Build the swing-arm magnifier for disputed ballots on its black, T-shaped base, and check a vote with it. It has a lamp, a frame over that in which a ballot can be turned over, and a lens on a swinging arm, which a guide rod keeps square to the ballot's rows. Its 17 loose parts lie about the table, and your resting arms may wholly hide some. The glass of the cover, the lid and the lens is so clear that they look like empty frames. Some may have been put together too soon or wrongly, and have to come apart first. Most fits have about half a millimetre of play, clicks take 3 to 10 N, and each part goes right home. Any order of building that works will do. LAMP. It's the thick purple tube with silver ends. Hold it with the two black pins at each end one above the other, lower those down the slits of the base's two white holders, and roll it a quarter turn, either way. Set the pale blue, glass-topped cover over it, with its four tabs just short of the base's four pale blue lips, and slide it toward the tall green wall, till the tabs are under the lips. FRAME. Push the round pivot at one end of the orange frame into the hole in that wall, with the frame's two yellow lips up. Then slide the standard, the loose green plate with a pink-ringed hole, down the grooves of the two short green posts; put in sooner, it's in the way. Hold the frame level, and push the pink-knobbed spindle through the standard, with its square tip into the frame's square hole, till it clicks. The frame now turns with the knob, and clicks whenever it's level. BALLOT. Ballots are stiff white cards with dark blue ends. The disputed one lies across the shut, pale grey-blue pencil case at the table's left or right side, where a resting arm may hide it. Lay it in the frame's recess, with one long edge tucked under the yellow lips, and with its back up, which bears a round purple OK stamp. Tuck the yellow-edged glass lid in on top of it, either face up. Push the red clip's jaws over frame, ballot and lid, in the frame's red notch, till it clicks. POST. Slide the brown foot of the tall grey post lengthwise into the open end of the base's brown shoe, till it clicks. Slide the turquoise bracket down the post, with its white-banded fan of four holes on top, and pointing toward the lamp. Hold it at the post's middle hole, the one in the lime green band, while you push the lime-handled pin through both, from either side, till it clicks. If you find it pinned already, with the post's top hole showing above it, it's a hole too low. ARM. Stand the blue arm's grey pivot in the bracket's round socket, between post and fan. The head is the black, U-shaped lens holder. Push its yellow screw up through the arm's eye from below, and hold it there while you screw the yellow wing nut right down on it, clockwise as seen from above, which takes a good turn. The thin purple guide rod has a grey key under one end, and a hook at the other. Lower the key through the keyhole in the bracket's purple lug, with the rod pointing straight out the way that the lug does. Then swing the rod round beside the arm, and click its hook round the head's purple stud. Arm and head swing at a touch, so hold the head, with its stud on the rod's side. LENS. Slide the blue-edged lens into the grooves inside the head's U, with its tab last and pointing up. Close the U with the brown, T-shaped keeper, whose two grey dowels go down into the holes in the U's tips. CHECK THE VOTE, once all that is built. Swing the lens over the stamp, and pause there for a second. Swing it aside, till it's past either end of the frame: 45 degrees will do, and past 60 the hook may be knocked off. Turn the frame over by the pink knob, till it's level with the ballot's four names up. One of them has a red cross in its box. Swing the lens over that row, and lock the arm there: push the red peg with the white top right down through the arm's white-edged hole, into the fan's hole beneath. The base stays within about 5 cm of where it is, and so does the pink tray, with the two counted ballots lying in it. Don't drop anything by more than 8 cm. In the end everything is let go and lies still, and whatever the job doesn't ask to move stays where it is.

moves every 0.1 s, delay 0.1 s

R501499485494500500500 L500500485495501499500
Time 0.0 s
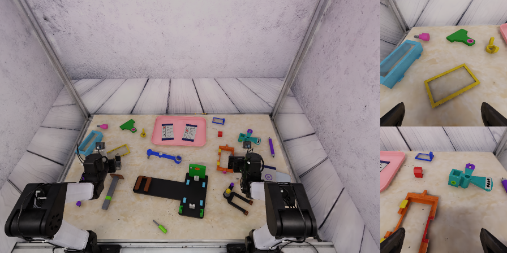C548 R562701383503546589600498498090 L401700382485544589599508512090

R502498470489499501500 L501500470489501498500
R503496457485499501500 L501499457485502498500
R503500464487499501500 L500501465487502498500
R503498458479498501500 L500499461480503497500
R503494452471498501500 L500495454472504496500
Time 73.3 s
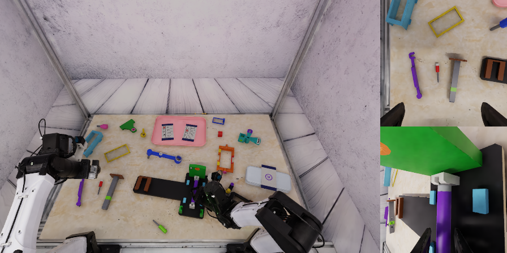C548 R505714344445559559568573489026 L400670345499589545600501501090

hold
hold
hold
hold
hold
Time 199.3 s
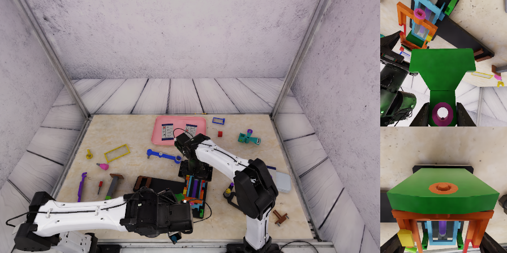C548 R507699350501600500599499484082 L480665318505573569409531473030

L537528493504523516490
L538533494503523516490
L527526497503517512490
L525529497503516513490
L524530497503516513490
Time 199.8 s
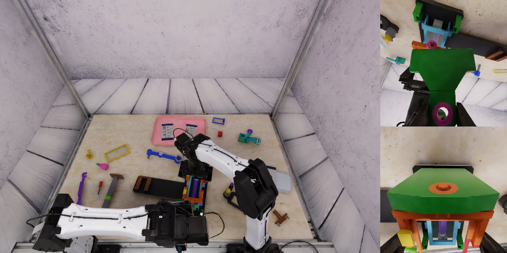C548 R507699350501600500599499484082 L493673315510571569401516498030

L520529497502513512490
L517529502502511510490
L512527507501508508490
L509526509501506507490
L508525509500505507490
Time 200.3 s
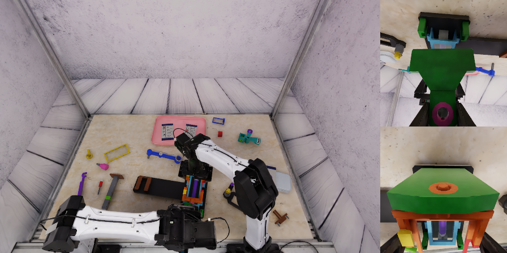C548 R507699350501600500599499484082 L499680314513570570401506513030

L506523510500503506490
L503521511499502505490
L501520511499501504490
L500519511499501504490
L500519510499501504490
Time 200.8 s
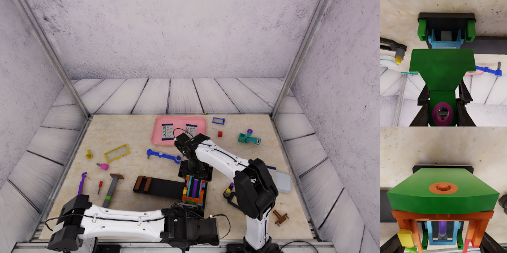C548 R507699350501600500599499484082 L502683317514570570401503516030

L500519510499500504490
L499519507498500504490
L498517505498500504490
L497516503498500504490
L497516503498500504490
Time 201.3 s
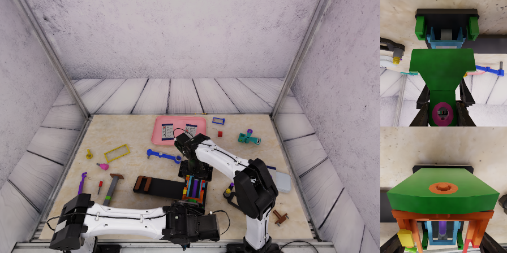C548 R507699350501600500599499484082 L502684320514569571401502517030

L497516503498500503490
L497516503498500503490
L498514502498500503490
L500508500
L501503499
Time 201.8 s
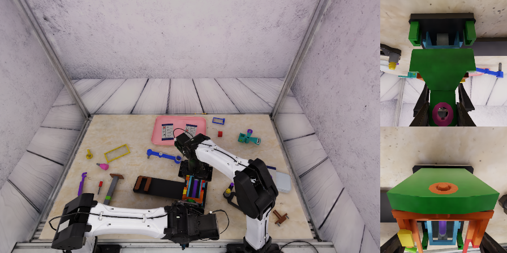C548 R507699350501600500599499484082 L501687320512570570401500517030

hold
hold
hold
hold
L499502501500500500508
L500504502
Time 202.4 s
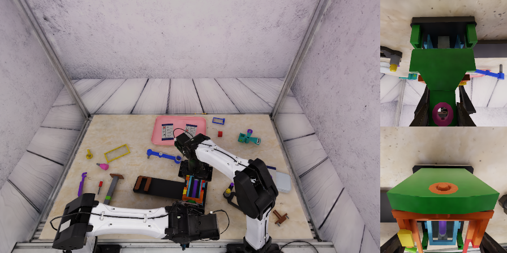C548 R507699350501600500599499484082 L502688320512571569401500517030

L500506504
L500506504
L500504503
L501503501
hold
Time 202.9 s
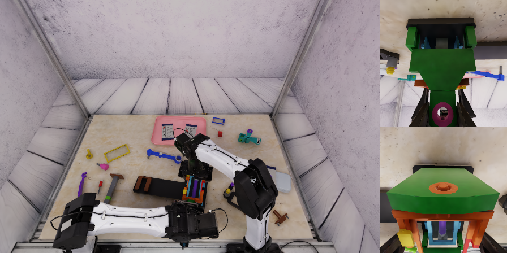C548 R507699350501600500599499484082 L501690321511571569401499517030

hold
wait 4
L500502500
L500503500501499500500
L500504500
L500505499
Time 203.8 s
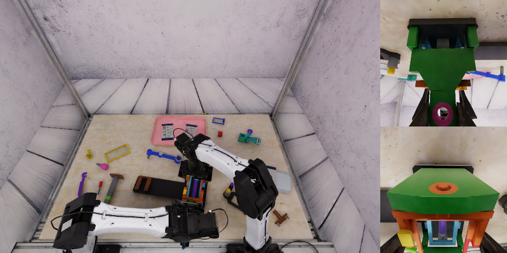C548 R507699350501600500599499484082 L502691321512571569401500517030

L500505499
L501503499
hold
hold
hold
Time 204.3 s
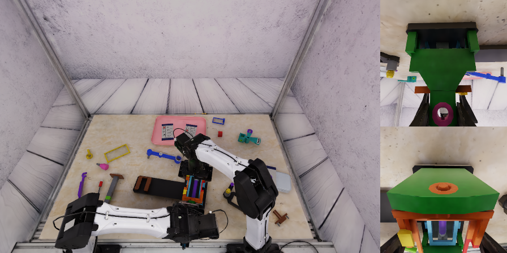C548 R507699350501600500599499484082 L502692321511571569401499517030

hold
hold
L500503500
L501508500500500499500
L502507500
L502508500
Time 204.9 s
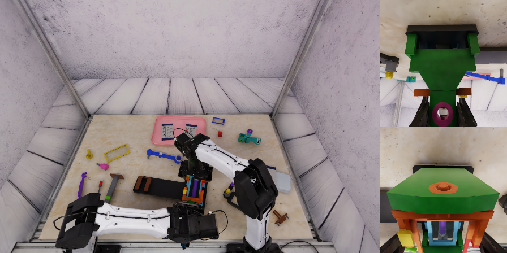C548 R507699350501600500599499484082 L502694321511571569401500516030

L502507500
L501508499
L501509499
L501509500
L500509500
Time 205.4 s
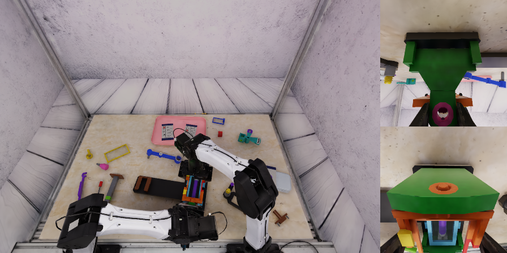C548 R507699350501600500599499484082 L502697321511571569401500516030

L500507500
L501503500
L500503499
L500502499
L500502499
L500503500
L500502500
L500502499
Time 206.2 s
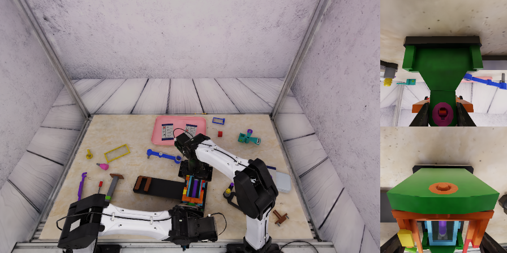C548 R507699350501600500599499484082 L502699321512571570401500516030

L501502499
L501502499
L500502499
L500502499
L500502499
L500502499500500501517
L501502499500500501517
L500501499500500501510
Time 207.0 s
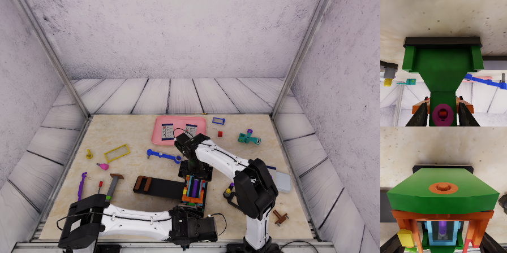C548 R507699350501600500599499484082 L502699321512570570401500516041

L500497500
L500495500
L500495500
L498486495
L496476490500499498500
L496471485
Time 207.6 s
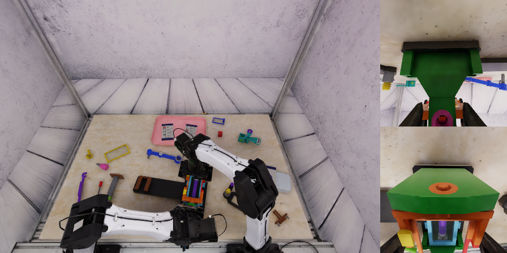C548 R507699350501600500599499484082 L501700321510571570401498516046

L497468483500499496500
L494465485500496495500
L490463488500493494500
L487458500500487490500
L485453511499482486500
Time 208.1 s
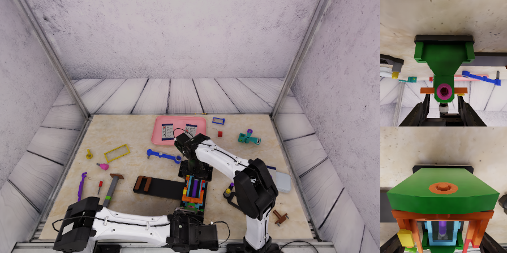C548 R507699350501600500599499484082 L501692315511572569401502514046

L484449517499479482500
L483449519499478481500
L480450518499477481500
L479452516499478481500
L477452515499478481500
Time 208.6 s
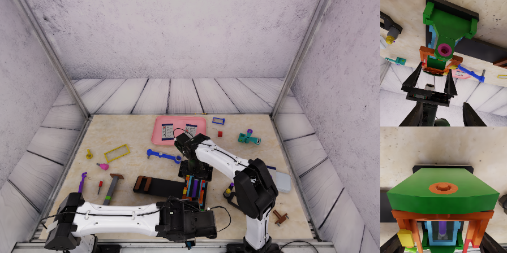C548 R507699350501600500599499484082 L498676319510571569403523491046

L474453515499478481500
L473454515499478480500
L472455514499478480500
L472459514498478480500
L472461514498477480500
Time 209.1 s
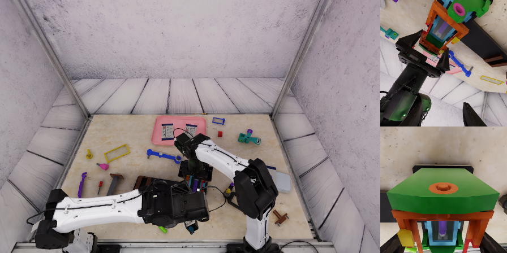C548 R507699350501600500599499484082 L490661325508571570415542467046

L472465514498477481500
L472468514498477481500
L471471514498477481500
L470474514498477480500
L471475514498477480500
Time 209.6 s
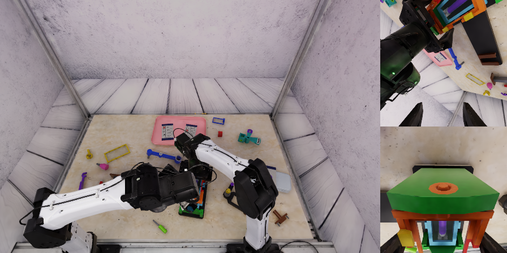C548 R507699350501600500599499484082 L482651331504571570437556446046

L472476513498477480500
L473477513498477480500
L473479512498477480500
L473481512499477480500
L473482512499477480500
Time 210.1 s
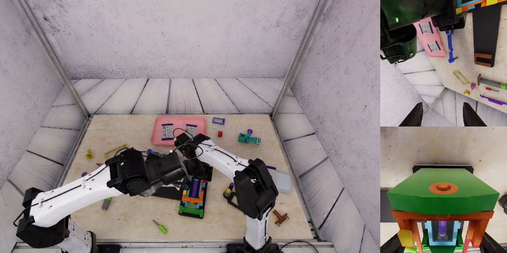C548 R507699350501600500599499484082 L473645337498573569467564431046

L474483512499477480500
L474484512500477480500
L475485511500477481500
L475486511500476481500
L475486511501476481500
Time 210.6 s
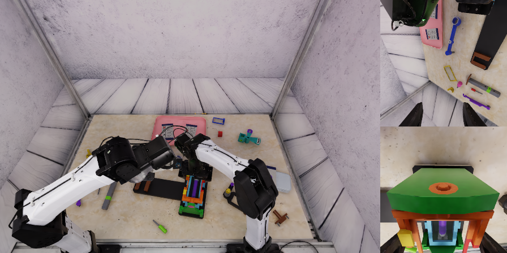C548 R507699350501600500599499484082 L464642342493575566500566425046

L475488511501476481500
L476489510501476481500
L476489510501476481500
L476488510502476481500
L476489510502476481500
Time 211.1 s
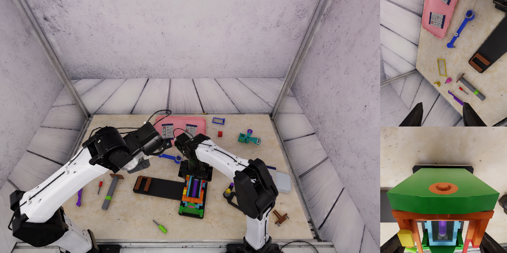C548 R507699350501600500599499484082 L455640347488577563533563430046

L476490510503476482500
L476490509503477482500
L478491509504478483500
L481491508504480485500
L485491507504483486500
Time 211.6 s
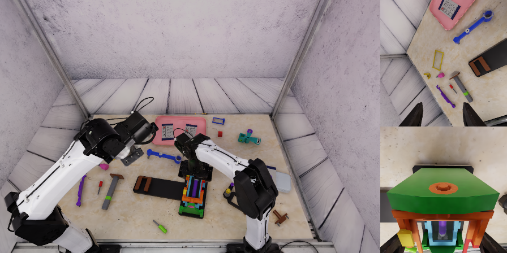C548 R507699350501600500599499484082 L446640352483579559561555443046

L489493507504486489500
L491494506504488491500
L493495506504489492500
L493496507504490493500
L493497508503490493500
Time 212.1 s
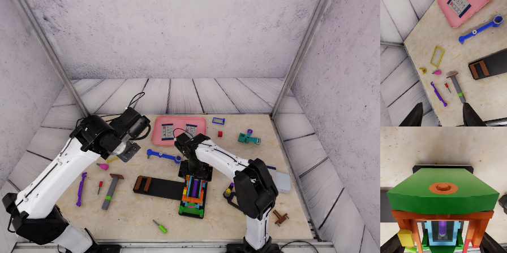C548 R507699350501600500599499484082 L443641354481580557574550454046

L494498508503491494500
L497497507503494495500
L500497505503496496500
L501497505503497497500
L501497505503498498500
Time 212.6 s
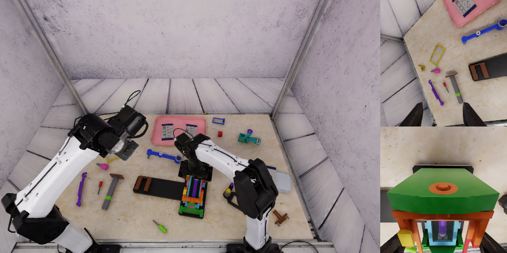C548 R507699350501600500599499484082 L441641355480581556578547460046

L501497505503498498500
L500497505503498498500
L499498503
L499498502
hold
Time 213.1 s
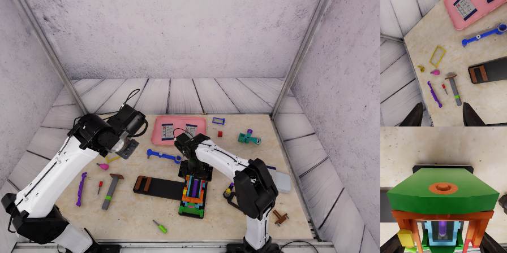C548 R507699350501600500599499484082 L441640356481580557580546462046

hold
hold
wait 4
L493503504500493497500
L488506508499485492500
L483511511499479489500
